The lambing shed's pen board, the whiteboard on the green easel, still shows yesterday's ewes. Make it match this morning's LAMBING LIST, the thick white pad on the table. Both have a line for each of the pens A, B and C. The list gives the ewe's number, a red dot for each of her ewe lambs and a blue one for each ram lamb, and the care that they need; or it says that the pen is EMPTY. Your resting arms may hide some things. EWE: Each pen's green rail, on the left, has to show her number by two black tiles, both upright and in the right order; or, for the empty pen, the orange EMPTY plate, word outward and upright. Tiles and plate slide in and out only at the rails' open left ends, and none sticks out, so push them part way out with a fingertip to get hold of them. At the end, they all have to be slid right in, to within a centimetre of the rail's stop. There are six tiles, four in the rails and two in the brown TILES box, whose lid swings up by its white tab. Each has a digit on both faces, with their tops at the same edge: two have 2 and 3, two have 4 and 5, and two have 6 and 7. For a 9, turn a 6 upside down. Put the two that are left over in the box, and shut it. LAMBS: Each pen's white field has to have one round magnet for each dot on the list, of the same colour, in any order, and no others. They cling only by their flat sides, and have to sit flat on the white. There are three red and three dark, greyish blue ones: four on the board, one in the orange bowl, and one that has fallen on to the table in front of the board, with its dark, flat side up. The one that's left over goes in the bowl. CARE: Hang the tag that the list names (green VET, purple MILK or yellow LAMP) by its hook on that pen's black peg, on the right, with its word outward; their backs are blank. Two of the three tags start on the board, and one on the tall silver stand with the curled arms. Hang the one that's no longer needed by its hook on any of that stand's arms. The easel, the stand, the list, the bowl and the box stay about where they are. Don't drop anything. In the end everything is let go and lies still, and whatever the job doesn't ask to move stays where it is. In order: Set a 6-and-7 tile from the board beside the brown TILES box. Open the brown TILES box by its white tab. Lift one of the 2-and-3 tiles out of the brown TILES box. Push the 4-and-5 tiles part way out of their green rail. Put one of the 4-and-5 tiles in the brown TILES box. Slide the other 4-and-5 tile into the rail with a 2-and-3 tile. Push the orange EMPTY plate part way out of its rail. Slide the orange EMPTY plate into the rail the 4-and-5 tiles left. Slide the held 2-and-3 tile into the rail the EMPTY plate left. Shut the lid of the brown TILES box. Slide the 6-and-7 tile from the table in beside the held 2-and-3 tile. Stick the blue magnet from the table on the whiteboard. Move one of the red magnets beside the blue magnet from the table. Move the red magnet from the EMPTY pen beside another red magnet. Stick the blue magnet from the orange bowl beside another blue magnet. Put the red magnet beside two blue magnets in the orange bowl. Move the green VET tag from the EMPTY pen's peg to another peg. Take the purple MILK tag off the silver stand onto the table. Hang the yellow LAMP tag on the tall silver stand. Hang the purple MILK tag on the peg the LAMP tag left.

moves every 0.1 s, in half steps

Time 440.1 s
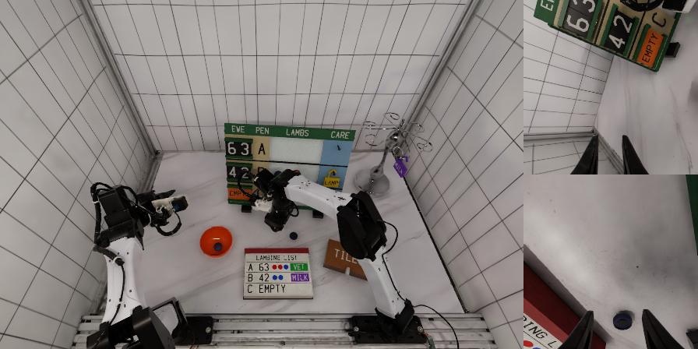C550 R513709369498600502549499587047 L432660368538542582531578445021

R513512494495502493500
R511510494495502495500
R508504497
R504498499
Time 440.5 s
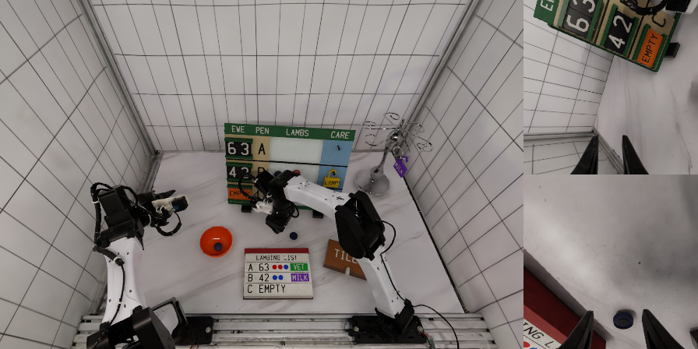C550 R515710368501600500549500587047 L432660368538542582531578445021

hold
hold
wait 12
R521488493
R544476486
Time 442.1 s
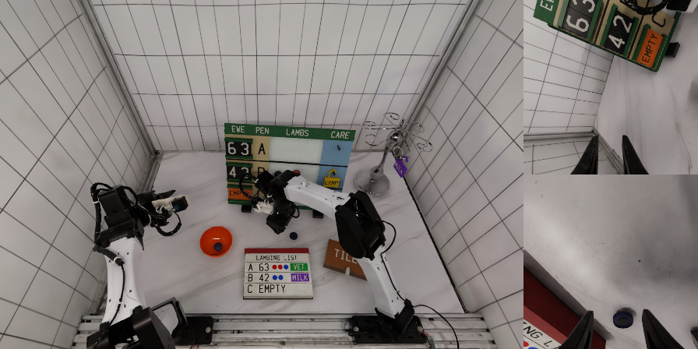C550 R515710368501600499550500587047 L432661368538542582531578445021

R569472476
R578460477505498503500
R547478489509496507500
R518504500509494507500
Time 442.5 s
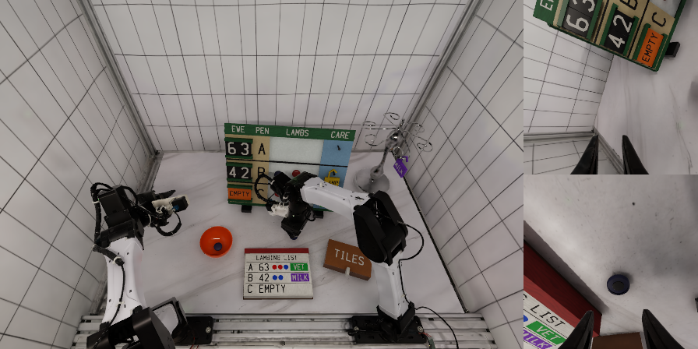C550 R528708363503600497552501585047 L432661368538543582531578445021

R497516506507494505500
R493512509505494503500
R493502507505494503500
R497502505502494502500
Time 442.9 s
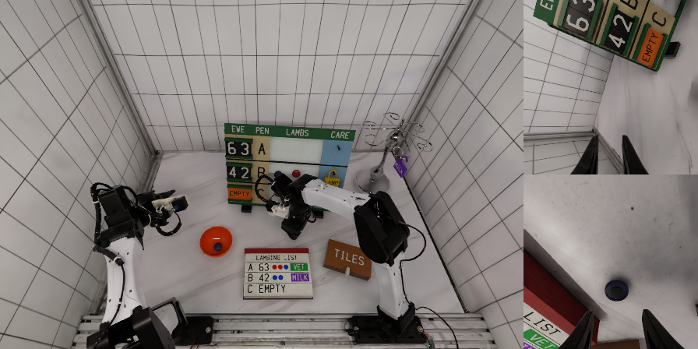C550 R528710364501600499551500586047 L432660368538542582530578446021

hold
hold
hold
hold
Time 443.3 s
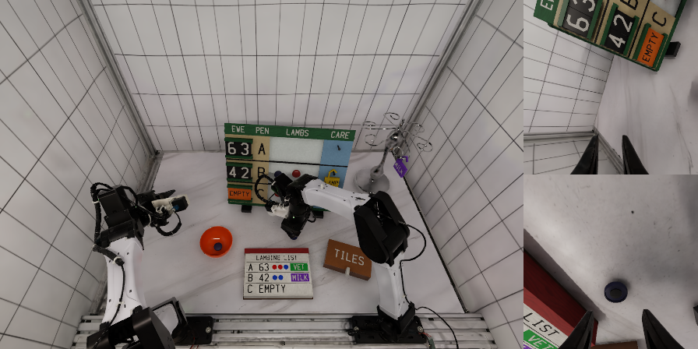C550 R527710364501600500550500587047 L432660368538542582530578446021

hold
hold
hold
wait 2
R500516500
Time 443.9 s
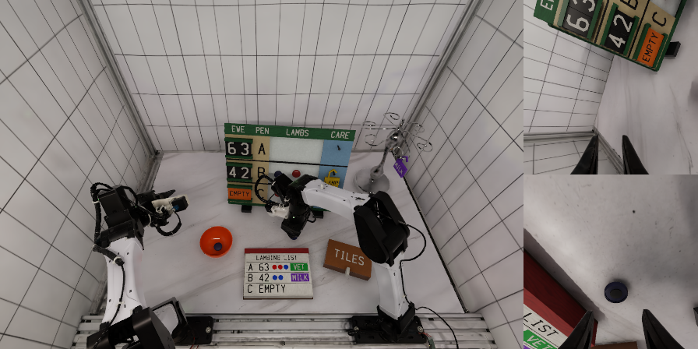C550 R527710364501600500549500587047 L432660368538542582530578446021

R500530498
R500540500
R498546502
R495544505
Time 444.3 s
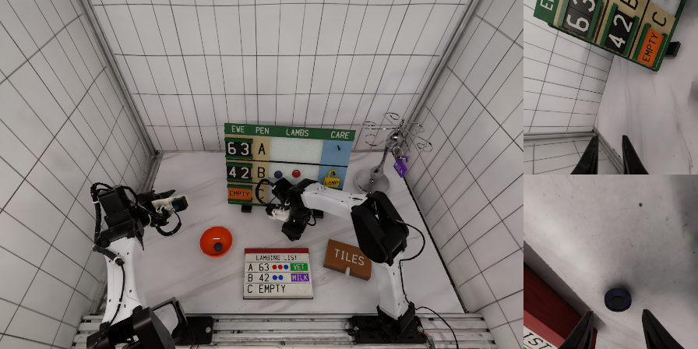C550 R528715363501600499549500587047 L432660368538542582530578446021

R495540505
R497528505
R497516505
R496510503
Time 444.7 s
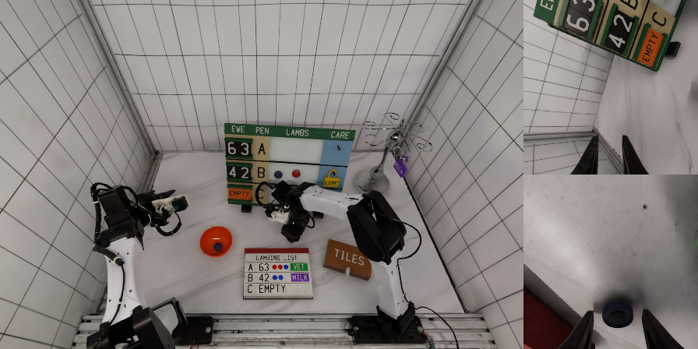C550 R528718364501600500549500587047 L432660368538542582530578446021

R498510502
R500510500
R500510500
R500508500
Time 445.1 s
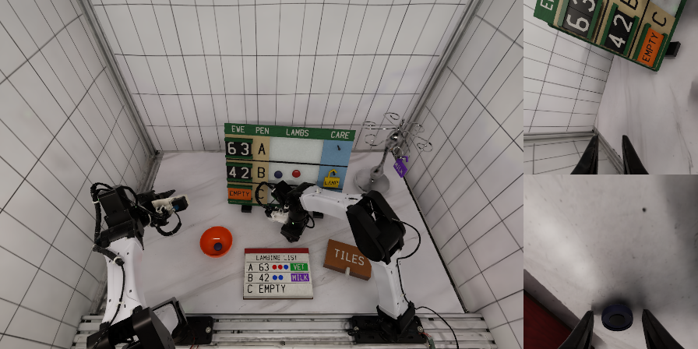C550 R527719364501600500549500587047 L432660368538542582530578446021

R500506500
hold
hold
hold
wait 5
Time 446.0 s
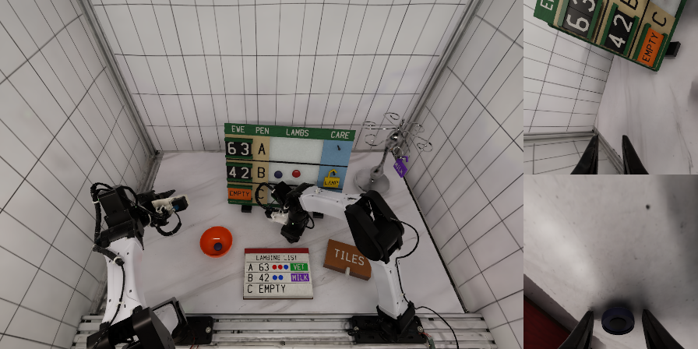C550 R528720364501600500549500587047 L432660368538542582530578446021

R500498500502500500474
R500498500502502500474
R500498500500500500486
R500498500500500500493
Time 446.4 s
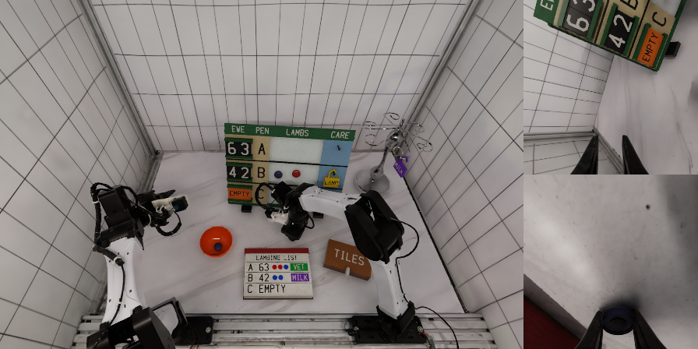C550 R528720364501600500549500587028 L432660368538542582530578446021

R500498500502500500493
R500498500502500500493
R500472500500500500504
R502444502
R496404503504504518490 L527496502504516499500
R491370505509508535490 L555492505508532501500
R484360504512510561504 L600486506516556500511
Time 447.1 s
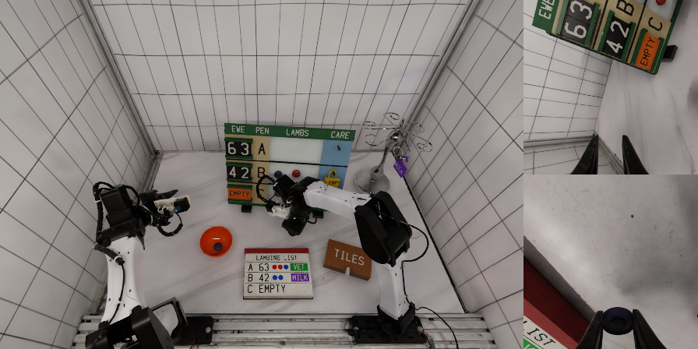C550 R527708365493600503551501586028 L436661369544542580526579445023

R480368505513510581500 L634480508522576501511
R476394499513506591500 L650470506532586500513
R462406505515502597500 L652460503538588499507
R451402511522494602500 L650448502546588498512
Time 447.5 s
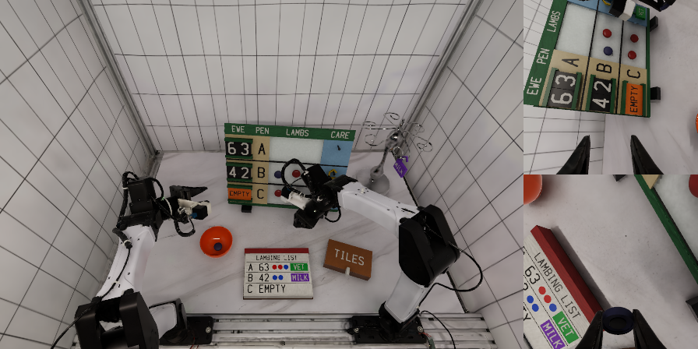C550 R529696364462592509555515582028 L456662369570536562506583445037

R444388516529490605500 L650444502552588495508
R446372520537484606500 L649444498555586492509
R450362519543480607500 L647448496555586488505
R458356516548474600500 L648448492556584484500
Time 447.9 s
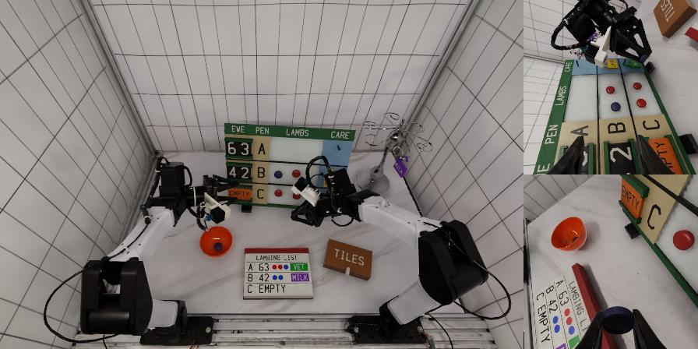C550 R524685366422560518543530585028 L483657370594522527487594468049

R465352511552472596500 L650448491558582480500
R473350506556470585500 L641458487550568479500
R482350498559468577490 L629464486542556480500
R491354493562468566490 L595470489528534486500
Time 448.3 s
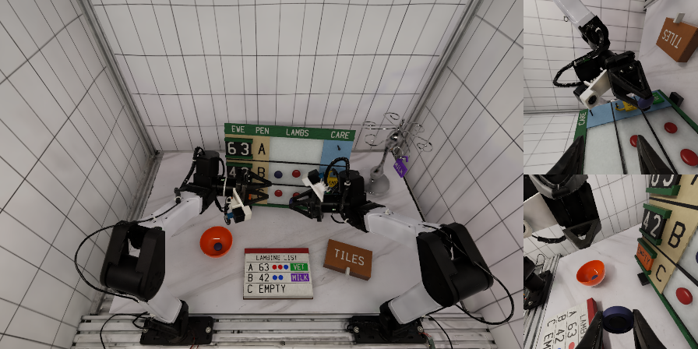C550 R521673369406527520528528592028 L504654368599512499488599491049

R498364488561470558504 L570474496519518489500
R504392485553474545500 L536480501509508493500
R505412481545480536500 L519486507
R507436481534486524500 L510492511
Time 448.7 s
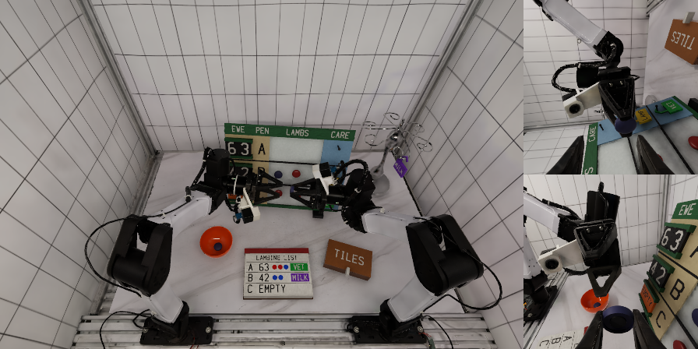C550 R521656370401498512512509599028 L512651366599508491492600502049

R505456481524490515500 L507496509
R506474485515494508500 L507498509
R505486489509496505500 L505498507
R505494493506498503500 L505498503
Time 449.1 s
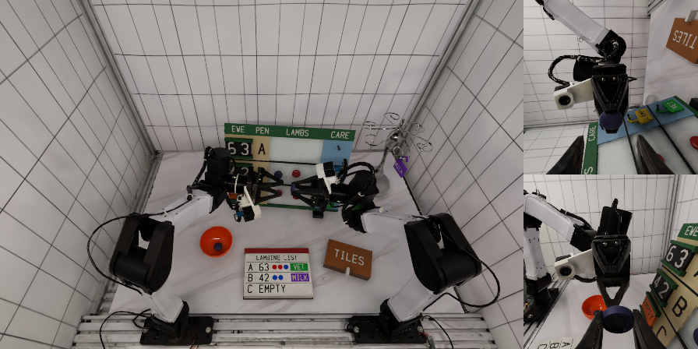C550 R521652368401493509508503600028 L513651367599508491492600501049

R505498495
R504500497
hold
hold
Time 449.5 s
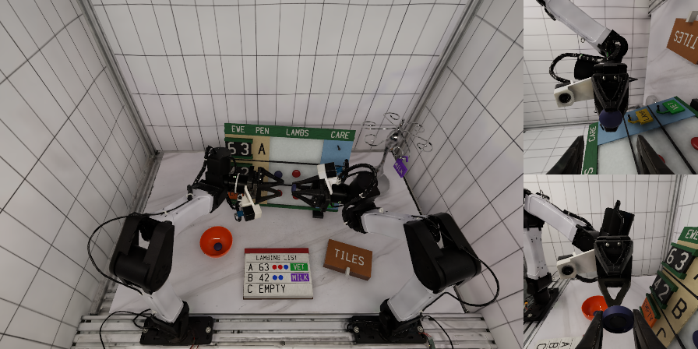C550 R521652367401492508508501600028 L513651367599508491492600501049

R500500500500500500490
R500502500498500500504
hold
L514502502
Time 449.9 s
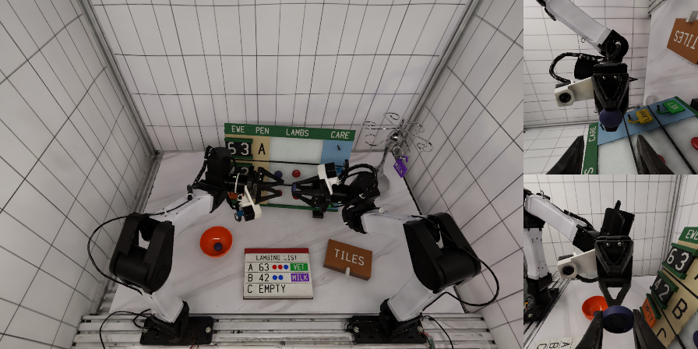C550 R521652367401492508508501600028 L513651367599508491492600501049

R500500502500500500490 L531502504500498502500
L541502502
R500500502500500500504 L543502504
L535500505
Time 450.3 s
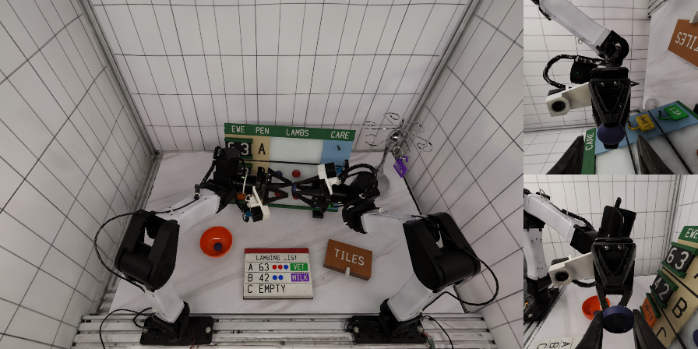C550 R521652367401492508508501600028 L519652367599509490491600500049

L531500506
L519498505
L509496507
L501494508
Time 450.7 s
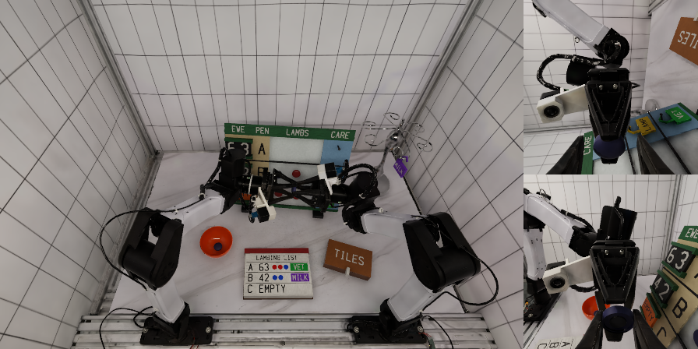C550 R521652367401492508508502600028 L523652367599509491491600499049

L499494506
L499494504
L499496504
L499496504
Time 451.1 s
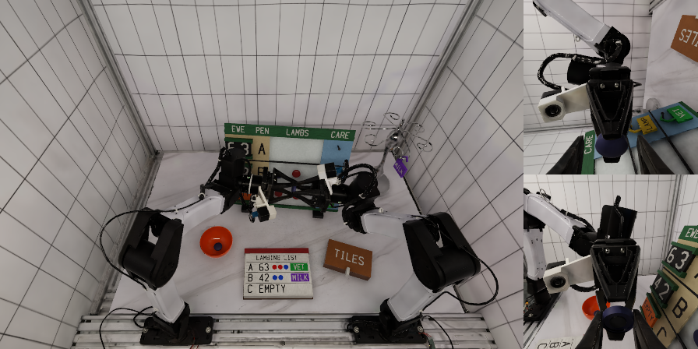C550 R521652367401492508508502600028 L523652367599509492491600500049

hold
hold
R500498500502500500490
R500498500502500500504
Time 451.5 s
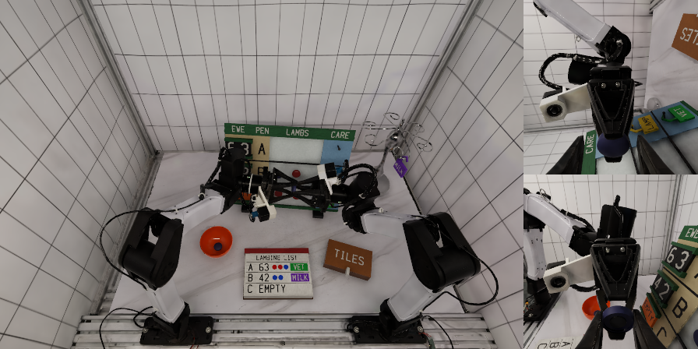C550 R521652367401492508508502600028 L523652367599509492491600501049

L500502500500500500472
L500500500500500500471
R500498500500502500490 L500500500500500500483
L500498498500500500494
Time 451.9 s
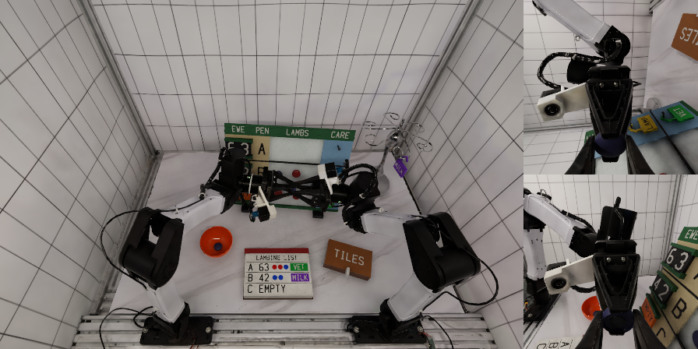C550 R521652368401492508508501600028 L523652367599509492491600500027

R500500500500500498504 L500498498500500500494
L500498498500500500494
R500500500498500498519 L500498498500500500504
R500500500498500500518
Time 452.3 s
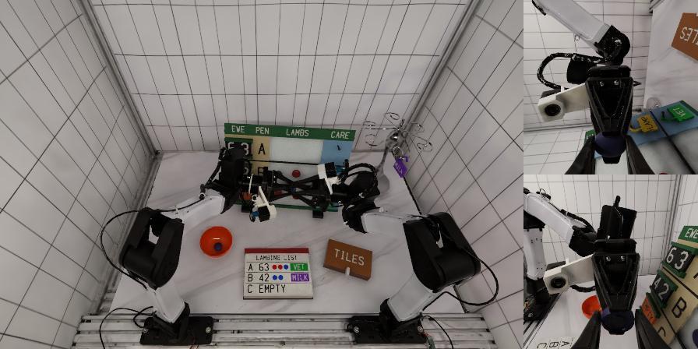C550 R521652368401492508508501600033 L523652368599509492491600500027

R500498498500500500513
R500494498
R500496498
R500494498
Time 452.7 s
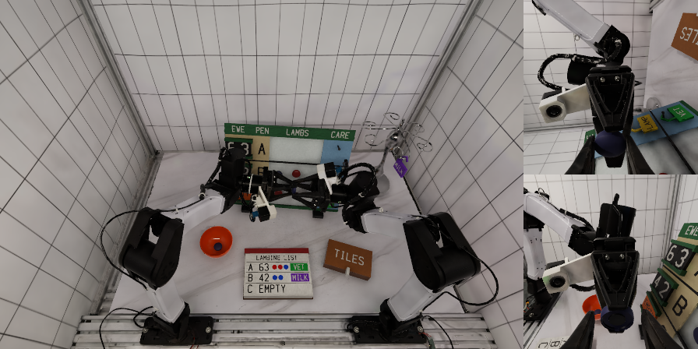C550 R521653368401493508508503600045 L523652368599509492491600500027

R528496496 L474496502
R553500493 L450494503500498500500
R600516494496516499500 L444492520497474508500
R626532493487526494500 L446490536496450517500
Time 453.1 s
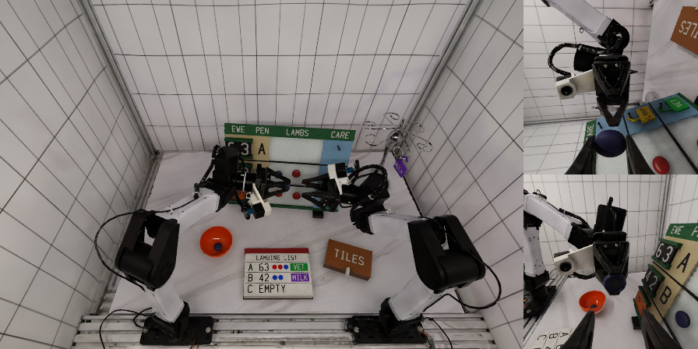C550 R532654369401493515515503599045 L518650371600510499490600499027

R637548495478546489500 L470496543493430523500
R632558502472558486500 L484508557488416528500
R626578505467570478500 L491524566482408529500
R627594515462578475500 L494534572476404528500
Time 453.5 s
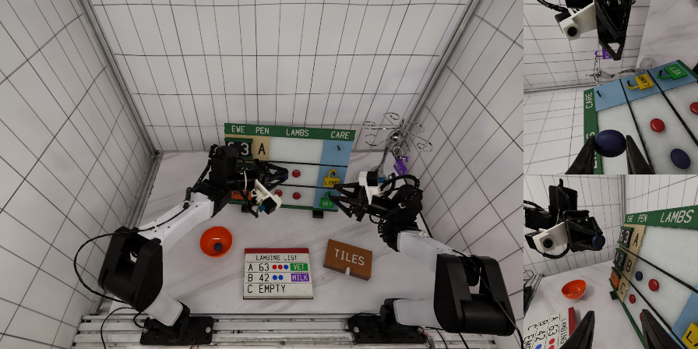C550 R554657369411501545545508589045 L517647377592521534481598492027

R634606518457580468500 L486530577477398523500
R637616515456582462500 L479514580482394519500
R632614506456576460500 L473500580490392514500
R625608497458570457500 L467498581493390509500
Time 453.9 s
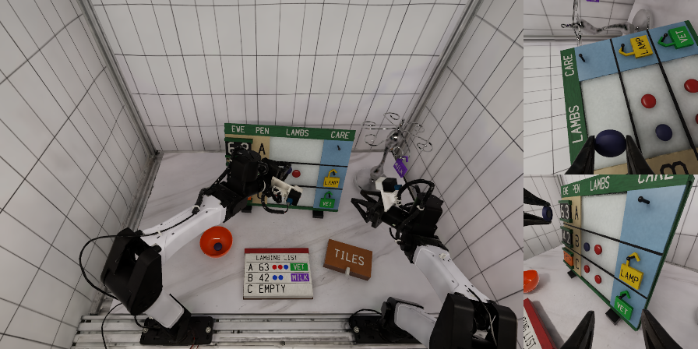C550 R575667371439523576579507561045 L519648385566531568479595476027

R600592492465552462500 L463512586495390507500
R580574491469540468500 L461522584497388506500
R548548493481522478500 L461526586503400504500
R528526496490512487500 L461522586506414503500
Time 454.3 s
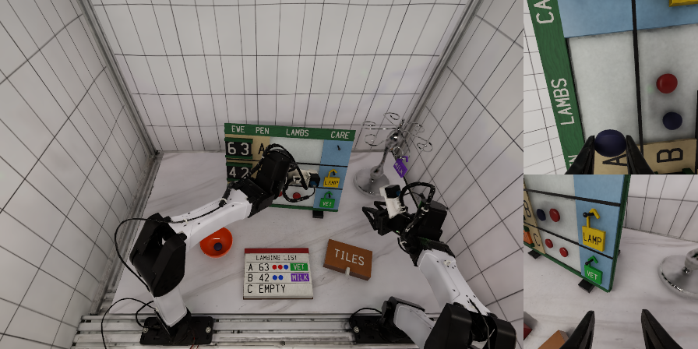C550 R586677369459541581590503544045 L519650396532534588489594468027

R514506500497504494500 L463520580506440503500
R508500503 L472516575506462501500
R505496503 L480514559504480501500
R503496504 L481512555504486499500
